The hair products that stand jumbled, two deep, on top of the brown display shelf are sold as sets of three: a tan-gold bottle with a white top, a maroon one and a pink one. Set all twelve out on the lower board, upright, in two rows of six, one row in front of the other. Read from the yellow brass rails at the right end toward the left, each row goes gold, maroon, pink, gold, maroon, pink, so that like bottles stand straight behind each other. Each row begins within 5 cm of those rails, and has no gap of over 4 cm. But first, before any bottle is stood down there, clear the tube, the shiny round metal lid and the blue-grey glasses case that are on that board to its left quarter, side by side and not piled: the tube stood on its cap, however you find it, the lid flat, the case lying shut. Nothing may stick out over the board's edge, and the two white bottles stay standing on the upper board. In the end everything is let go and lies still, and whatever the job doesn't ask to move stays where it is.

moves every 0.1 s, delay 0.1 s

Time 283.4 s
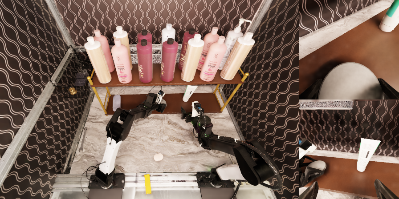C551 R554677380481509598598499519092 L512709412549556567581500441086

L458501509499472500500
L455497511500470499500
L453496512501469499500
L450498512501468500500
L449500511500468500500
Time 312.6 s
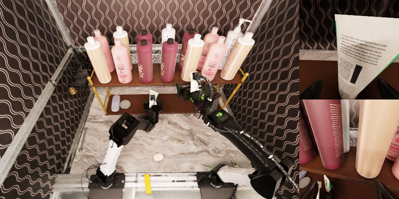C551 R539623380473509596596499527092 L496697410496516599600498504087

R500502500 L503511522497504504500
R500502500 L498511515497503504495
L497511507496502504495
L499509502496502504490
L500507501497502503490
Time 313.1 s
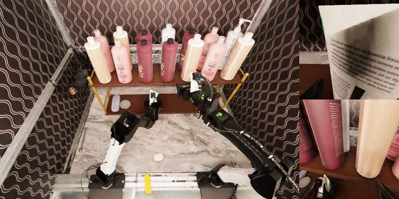C551 R539623380473509596596499527092 L497698415497516599600498503081

L500506501497502503490
L500506501498502503490
L500506501498502503490
L499504501499502502490
L498503502499501501490
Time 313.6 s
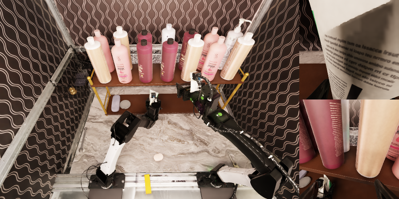C551 R539623380473509596596499527092 L497699415498518598600500502062

L498502501499500500490
L499501500500500500490
L500500500500500500490
L501501499500500500490
L501501499500500499490
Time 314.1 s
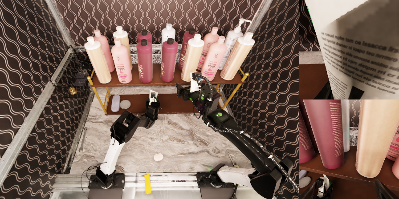C551 R539623380473509596596499527092 L496700416499519598600502501049

L502500499500500499490
L501500499500500499495
L501500499500500499495
L501493499500500499495
L501485500500500499505
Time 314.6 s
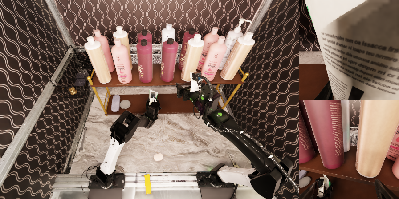C551 R539623380473509596596499527092 L496700416499519598600502501048

L500478500
L500471500
L500472499
L500472499
L500472500503500498500
L500472500503500498500
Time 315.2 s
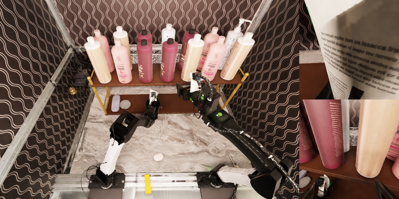C551 R539623380473509596596499527092 L497700416498522598600503501048

L500472500504500498500
L500472500504500498500
L500473501504500497500
L500474501505499496500
L501479501505499497500
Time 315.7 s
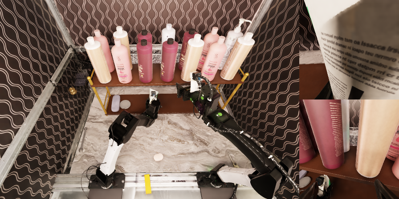C551 R539623380473509596596499527092 L497697415499523597600503500048

L501488501504500498500
L500495502
L499497502
L500498501
hold
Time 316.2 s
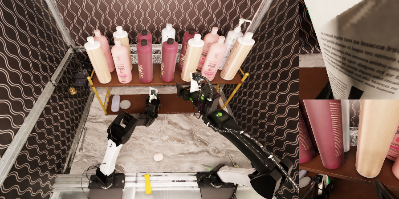C551 R539623380473509596596499527092 L497693416499520598600501500048

hold
L500502500
L500503500
L500504500
L499504500
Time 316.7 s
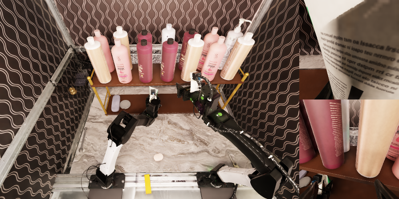C551 R539623380473509596596499527092 L497692416500518598600500500048

L499504500
L500504500
L490504503499502500500
L481504507499504500500
L469505511499508500500
L459504514499510500500
L460499513500512500500
L465490512502515499500
L471485511503517498500
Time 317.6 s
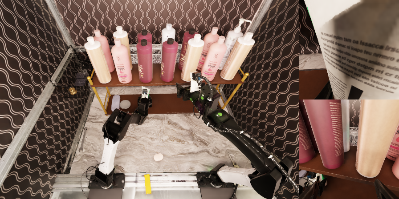C551 R539623380473509596596499527092 L481697421503523597600502496048

L473484510503518498500
L472487510503518498500
L471490509502519498500
L472491508502519498500
L474494508502519499500
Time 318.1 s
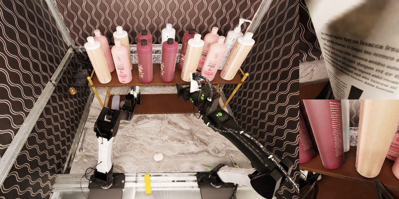C551 R539623380473509596596499527092 L464696428517522596598500482048

L479495507502518499500
L486497507502517499500
L492500506501516499500
L497507504499514499500
L501518501498511500500
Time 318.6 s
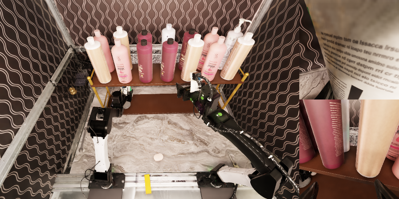C551 R539623380473509596596499527092 L452691432530517594595500469048

L502524500497508500500
L503525499497507500500
L502521500498505499500
L499515501499504499500
L498512502500504499500
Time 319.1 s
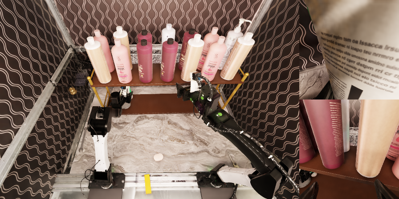C551 R539623380473509596596499527092 L451697432536520591593499464048

L498512502500503499500
L499511502500503499500
L501509501500503499500
L502507500500503499500
L502506500500503499500
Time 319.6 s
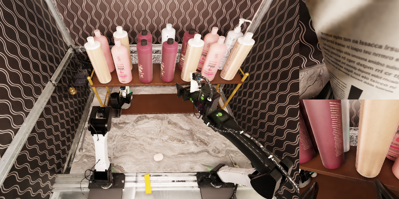C551 R539623380473509596596499527092 L450699432536520591593499463048

L501506500500503499500
L501507500500503499500
L501506500
L501504500
L501504500
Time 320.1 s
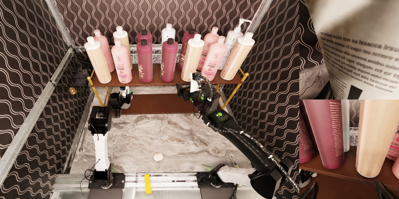C551 R539623380473509596596499527092 L451699433538518590592499461048

L500504500
L500504499
L500504499
L500504499
L500504499
L500504499
L500504499
L500504499
L500503499499500500530
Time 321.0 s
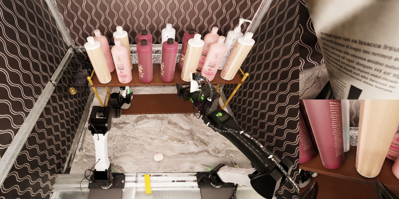C551 R539623380473509596596499527092 L451699433539518590592499461048

L500504499499500500530
L500504499499500500519
L500504499
L500504499
L500504499
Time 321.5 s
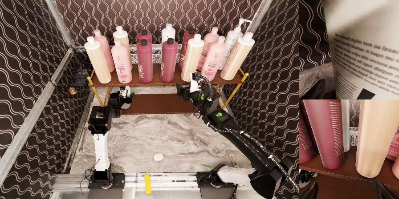C551 R539623380473509596596499527092 L451699433539518590592499461077

R501499500 L495501488
R501497501501501500500 L490498476
R502496501 L486494463
R502494501 L484479459502499500500
R503493502502502500500 L483473457503498500500
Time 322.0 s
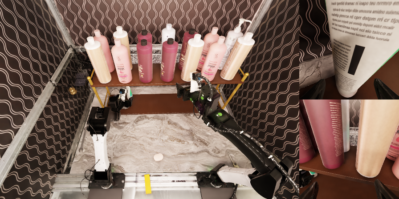C551 R539623380473509596596499527092 L449704425539522589592498460077

R503493502 L489474470504498500500
R503491502502503500500 L496470471506498500500
R504489503503503500500 L500467468508497499500
R505487503503504500500 L500467458508496499500
R504487503503503501500 L499468470508496500500
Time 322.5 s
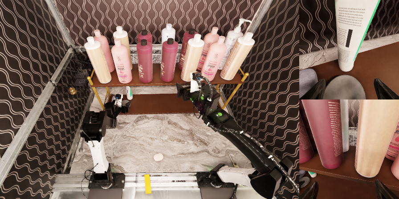C551 R539623380474510596597498526092 L445701410537523590593497463077

R504484503504503501500 L497463473509494500500
R505482503504504501500 L496461472509493500500
R505480504505504501500 L496461463508492500500
R505481504505504501500 L497465472507493500500
R505481503505504501500 L495462476507493499500
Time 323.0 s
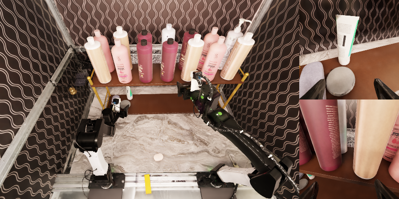C551 R540622381476509597597498524092 L444692397532517593595499468077

R506480504505504501500 L493461477506492499500
R506477504506505502500 L492459472505491499500
R506478503506504502500 L494468478503493499500
R507478503506505502500 L493471482502493499500
R506477504506505502500 L490475484499492499500
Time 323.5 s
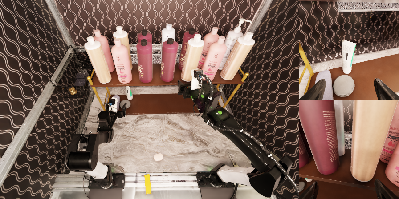C551 R541620382480507598598497521092 L442674389525505597597502475077

R507475504507505502500 L489471482498492499500
R506477503506504502500 L491475485499493499500
R506477503506505502500 L491474490498493499506
R507476504506505502500 L489473496497493499506
R507475504507505502500 L488462497499492499500
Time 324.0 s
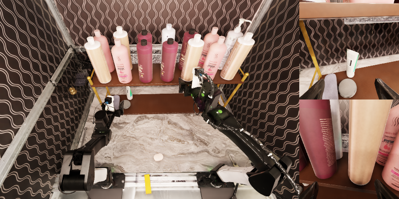C551 R542616383483504599599497517092 L440664384519505598598501481083

R506478503506504502500 L490463497501494500500
R507478503506505502500 L490464496501494500500
R507477503506505502500 L489466497499493499500
R508476504507505502500 L486459497500492499500
R507478503506505502500 L487462496501493499500
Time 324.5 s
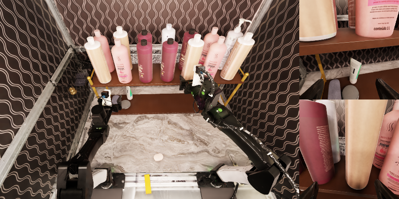C551 R543614384486502599599497514092 L438651385515502599599501485083

R507479503506505502500 L486462495501493499500
R507478502506505501500 L486463494500493499500
R507478502506504501500 L485457495501492499500
R506479502506504502500 L487461493502493499500
R506480502506504502500 L487460492502493499506
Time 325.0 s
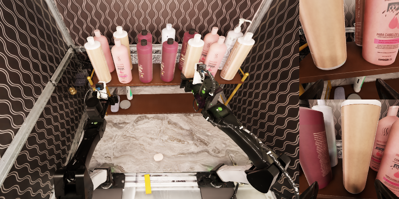C551 R544611384490499599599497510092 L434634386509498600600501491083

R506480502505504502500 L486461492501492499506
R506480502505504502500 L485454493501492499500
R506480502505503502500 L487462492501493499500
R506482501505503502500 L487467493500493499500
R505484502505503501500 L488475495499493499500
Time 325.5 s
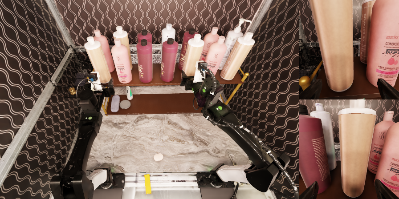C551 R545609385492497600600497508092 L431619385504494600600501496088

R505484502505503501500 L488474495499493499500
R505483502505503502500 L488475495499494499500
R505483501504503502500 L489479495499494499500
R505483501504503502500 L491488495498495499500
R505484500504503502500 L492491495498496499500
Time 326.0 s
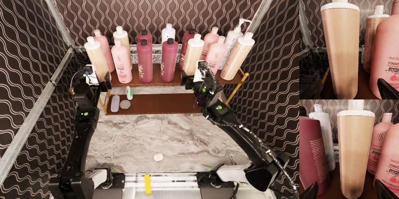C551 R545608386493496600600497507092 L429609385500492600600500500088

R504486501504503501500 L492492495498496499500
R504487501504502501500 L492489495499496499500
R503487501504502501500 L493487494500496499500
R503487500504502502500 L494487494501496499500
R503489500503502501500 L493487494500496499500
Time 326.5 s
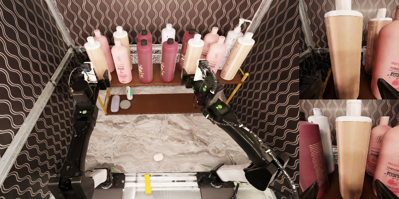C551 R546606386495494600600497505092 L428606386498493600600500502088

R502494500 L493489494500496500500
L494491494500496500500
L495494494500497500500
R499502501 L495496494500497499500
R499502501 L496495494
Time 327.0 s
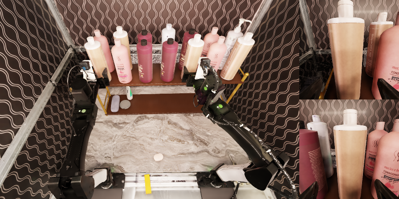C551 R547603386496491600600498503092 L427604386497493600600500503088

L496495494
L496494494
L498494494
L499495494
L499495495
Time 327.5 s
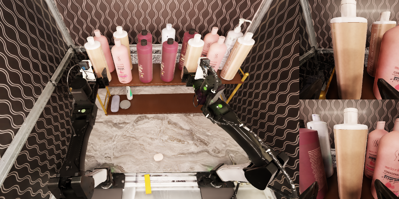C551 R547603386496492600600498503092 L426604386495494600600499505088

L500496496
L500498498
hold
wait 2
R502500511 L500500512
R505500523 L500500524
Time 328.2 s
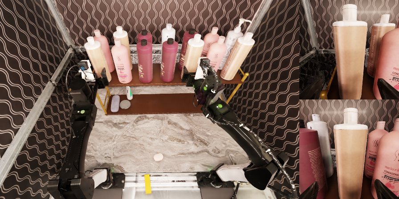C551 R547603386497492600600498503092 L426603384494493600600499506088

R505500535 L499501537
R502501537 L499504542
R497500532500497501500 L499505538
R496497525501497502500 L500501530
R497495517502497502500 L500496522
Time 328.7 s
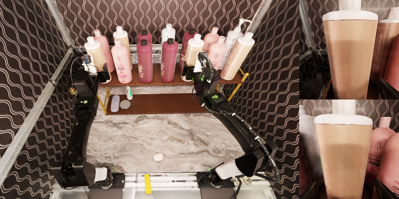C551 R549605400499494600600496501092 L425605396494495600600499506088

R498495513502497502500 L500495518
R498496512502497502500 L500497517
R498496512501498502500 L500499517
R497496511501498502500 L500501517
R497497510501498502500 L500502516
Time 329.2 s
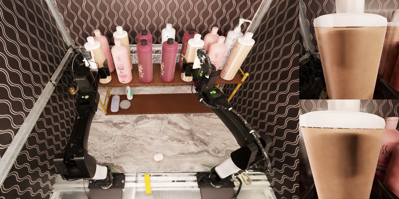C551 R549604406498493600600496502092 L425603402494494600600499506088

R498499509 L500502515
R499500510 L500502515
R499500508 L500502513
R498500505 L500502511
R498499502 L500502508
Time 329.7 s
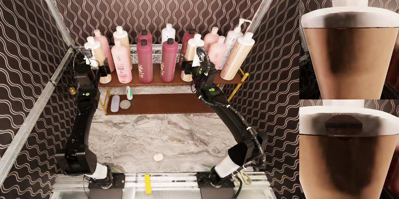C551 R549604408498493600600496502092 L425603405494494600600499506088

R498498501 L500502507
R498498501 L500502507
R498499501 L500502507
R498500501 L500503507
L501502504
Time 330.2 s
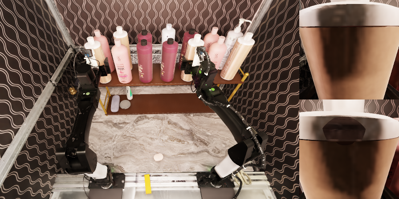C551 R549604408497492600600497503092 L425603406494493600600499506088

hold
hold
hold
hold
hold
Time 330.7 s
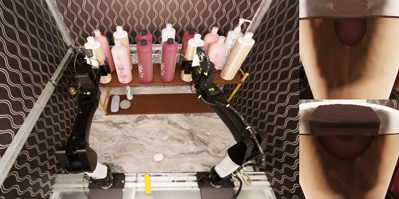C551 R548604409496492600600498504092 L425604407494493600600499506088

hold
R501499500500500500460 L500500500499500501460
R501499500500500500460 L500500500499500501460
R501500500500500500460 L500500500499500500460
R501500500500500500460 L501500500500500500460
R501500500500501500460 L501500500500500500460
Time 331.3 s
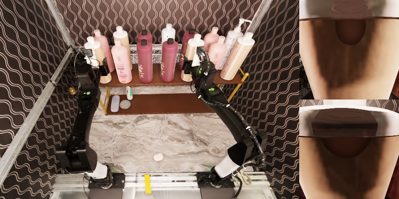C551 R548604409496492600600498504073 L425604407494493600600499506073

R501500500500501500460
R501492497 L499493496
R501485494 L500485493
R500477490 L500478490
R501470486 L501471487
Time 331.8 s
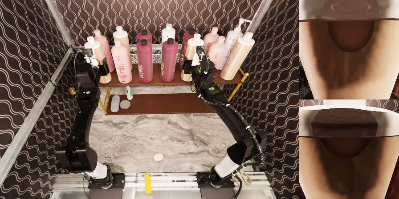C551 R548604409496495600600497504073 L425604407494496600600499506073

R503471485503500501490 L501471487503500500490
R504471486505501502490 L501472488506500501490
R504471486507501503490 L501472489508500501490
R504470487507501503490 L501471490509500501490
R504470487508501503490 L501472490509500501490
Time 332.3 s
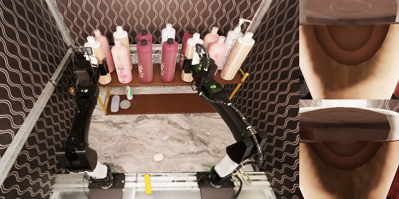C551 R548604409496499600600496504073 L425604406494501600600499506073

R504471487508501503490 L501472490509500501490
R504471488508501503490 L501472490509500501490
R504471488508501503490 L501472491509500501490
R504472488508501503490 L501473491509500501490
R503472489508500503490 L501473491509500501490
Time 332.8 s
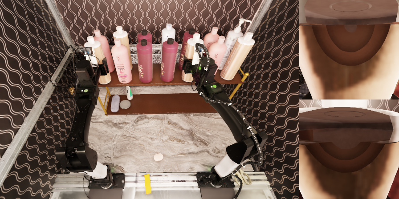C551 R548604409497501600600496503073 L425604406494502600600499506073

R503473490509500503490 L501474491509500501490
R503473490508499503490 L500474491509500500490
R502473490508499503490 L500475492508500500490
R502475491508499503490 L501475492508500500490
R501478493507499502490 L501476492508501500490
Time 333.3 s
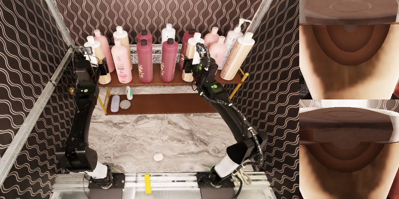C551 R549602408497499600600496503073 L425603406494501600600499506073

R500485496506499502490 L501482493507500500490
R499493500503499501490 L500488496505500500490
R498501503 L501494500503500500490
R497505504 L500500503
R497506504 L500503504
